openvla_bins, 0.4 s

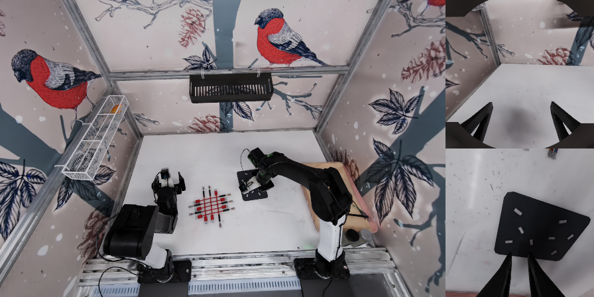R 177 189 931, -4 57 82, -43 -75 50, 26. L -253 132 886, -24 -62 75, 97 -14 19, 92. Camera 891, -1 -64 -77

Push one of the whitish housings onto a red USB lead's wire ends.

128 128 128 128 129 128 73 128 128 128 128 128 128 255
